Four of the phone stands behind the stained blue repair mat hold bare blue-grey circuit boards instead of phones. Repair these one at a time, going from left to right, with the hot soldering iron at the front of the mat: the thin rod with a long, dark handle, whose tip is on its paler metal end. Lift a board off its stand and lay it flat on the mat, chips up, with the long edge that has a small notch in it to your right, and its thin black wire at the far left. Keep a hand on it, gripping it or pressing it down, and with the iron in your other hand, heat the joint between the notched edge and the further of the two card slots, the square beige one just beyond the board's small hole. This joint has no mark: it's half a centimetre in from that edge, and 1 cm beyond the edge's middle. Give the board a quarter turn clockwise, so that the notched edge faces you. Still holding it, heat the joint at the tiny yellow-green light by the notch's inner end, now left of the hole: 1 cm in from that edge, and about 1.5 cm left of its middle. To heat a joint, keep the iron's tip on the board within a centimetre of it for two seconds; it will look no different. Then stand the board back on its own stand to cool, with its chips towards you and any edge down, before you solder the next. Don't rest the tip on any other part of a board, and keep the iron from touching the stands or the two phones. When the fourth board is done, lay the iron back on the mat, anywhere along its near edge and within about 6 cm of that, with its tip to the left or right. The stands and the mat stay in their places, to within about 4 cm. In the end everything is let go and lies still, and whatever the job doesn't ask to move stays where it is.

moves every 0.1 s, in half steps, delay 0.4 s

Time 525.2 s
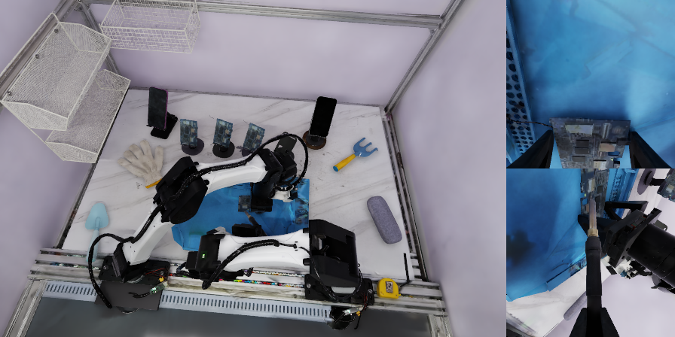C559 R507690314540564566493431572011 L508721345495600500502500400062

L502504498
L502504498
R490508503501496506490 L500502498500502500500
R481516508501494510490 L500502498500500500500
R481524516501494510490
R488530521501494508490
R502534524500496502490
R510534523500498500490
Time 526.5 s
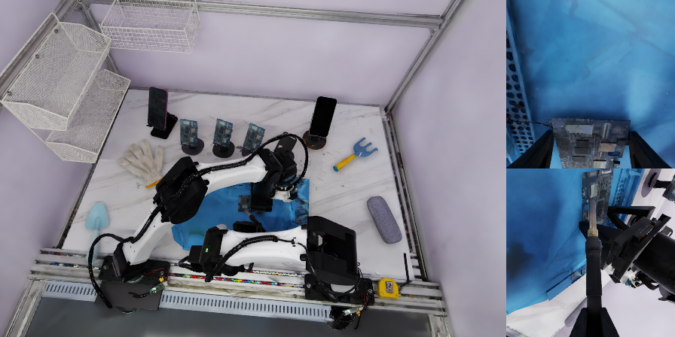C559 R509695318541564565494431572011 L508721345495600500502500400062

R504510504
R504510502
R502510502
R502510500
R502510500
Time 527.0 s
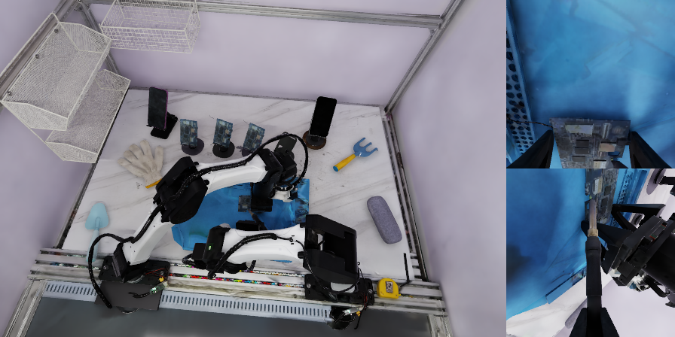C559 R510697319541564565494431572011 L508721345495600500502500400062

R502508498
R502506496496498500490
R499504494
R499504494
R499504494
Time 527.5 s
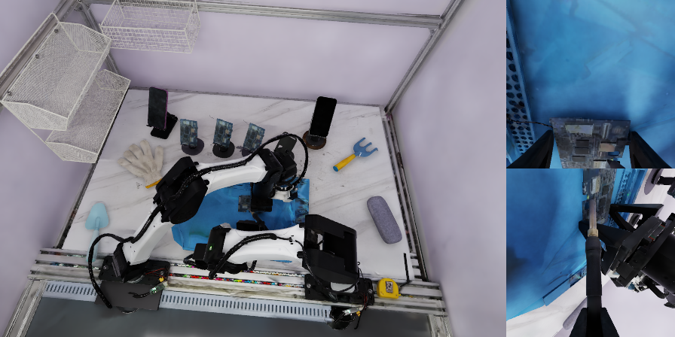C559 R510697320541562567492429570011 L508721345495600500502500400062

R499504494
R500504496
R500502496
R500502496
R500504496
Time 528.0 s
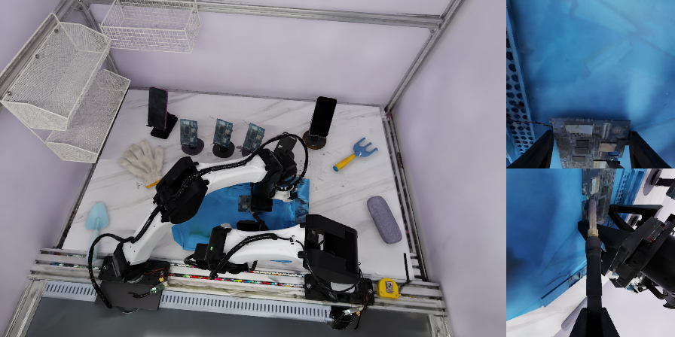C559 R510697320540562567491430570012 L508721345495600500502500400062

R500504498
hold
R500502498
R500502496
R500502498
hold
hold
hold
R500502496
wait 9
R500494498
R500486496
R501468490500498500490
R503452486500494500490
R510430477502484496490 L500500496500500500500
R516412473505476494490 L498500494498498502500
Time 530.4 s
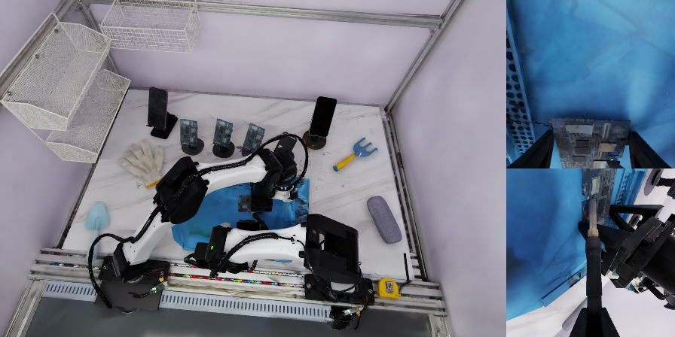C559 R510697320540563566493430571012 L508721345495600500502500400062

R500414474504466506490 L502492498500496500500
R480424476502460520490 L508484501502492496500
R432448474488452549490 L515470509505486490500
R389472467476448574490 L523456516511478483500
R369480475468454591490 L534434527516470473500
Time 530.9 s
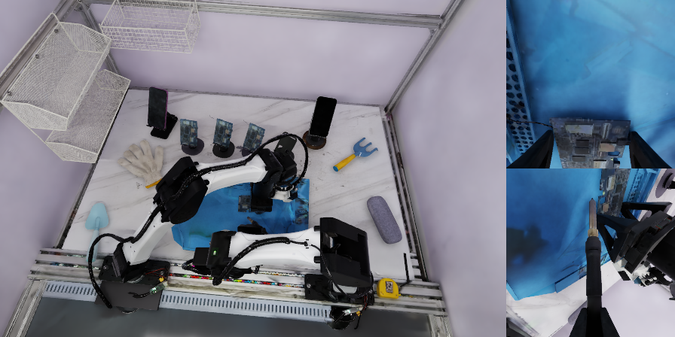C559 R510692311535572560491439578012 L508721345495600500502500400062

R360476484462460602490 L543414538523464462500
R370464501461470606490 L557384559530454449500
R378452510463476607490 L563356575537448439500
R391444519467482607490 L564336595544438428500
R398438527469484607490 L561330607546434424500
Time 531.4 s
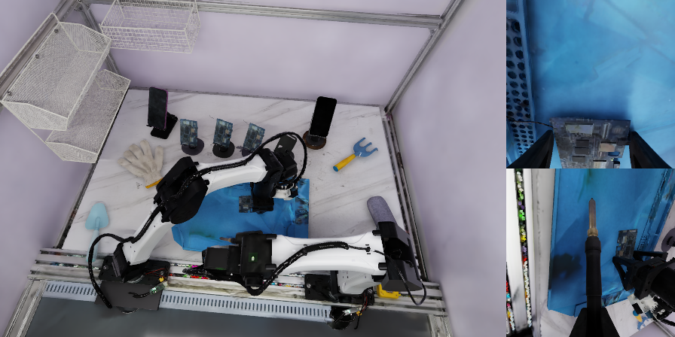C559 R497689302486591540491459591012 L509721346497600501512502401062

R421454545476494594490 L554336614546432424500
R443468559483502582490 L550342618546432424500
R465498561489510559490 L541354611542436430500
R481518560494516543490 L537358607540440432500
R492538551498518522490 L532364600539448439500
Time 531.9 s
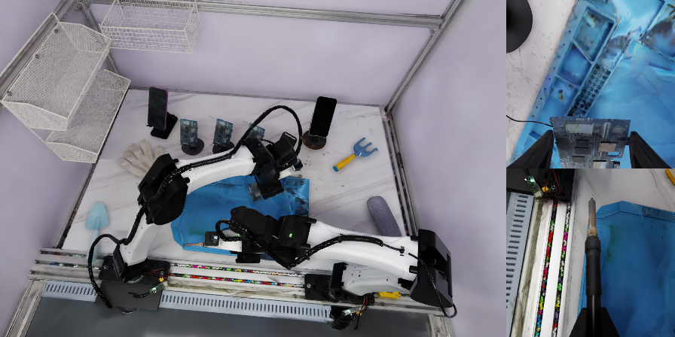C559 R485690304436576508499489599011 L518703360524594524545511412062

R504558546499520506490 L528370596535452443500
R503546538502518502490 L523380584532462451500
R501534534506518501490 L522390574529468457500
R497516532508516501490 L521402562525476464500
R497508532510516501490 L520416550522482470500
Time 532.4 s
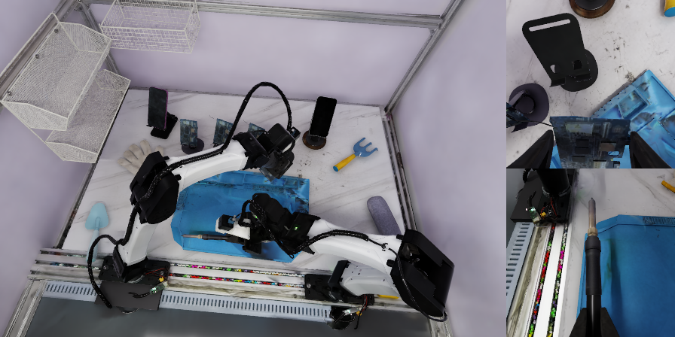C559 R486702309424565500502503600011 L524694376536580548573508432062

R495502533510516501490 L515430537518486476500
R497498532510518503490 L512434529516490479500
R497498532510518503490 L510430525516490479500
R497496532510518503490 L510428525516492481500
R495494535512516503490 L508430523516492481500
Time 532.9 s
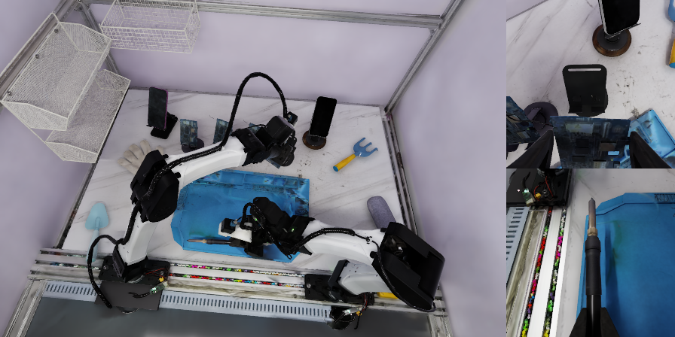C559 R487708308426567498502506600011 L526689383538572558581504442062

R493492535512516503490 L508430521514492481500
R495494535512516501490 L508434519515494483500
R498498528510514499490 L505442514511496485500
R502502524508512497490 L503452508509498489500
R503504516506508498490 L500464502505500494500
